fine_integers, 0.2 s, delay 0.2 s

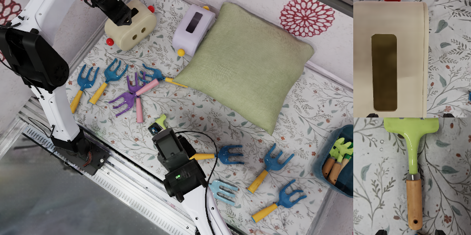R 185 14 102, 24 27 -93, 93 -33 14, 41. L 474 415 159, 31 -9 -95, -25 -97 1, 55. Camera 159 -10 756, 17 11 -98, 53 -85 0
18501,1352,10199,-24369,-17753,-5451,4119,47400,41468,15889,30273,-3800,4974,5526

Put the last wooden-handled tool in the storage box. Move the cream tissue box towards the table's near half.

20601,3286,4696,-24031,-17638,-6007,4206,49950,40992,10659,30326,-3845,5319,5564
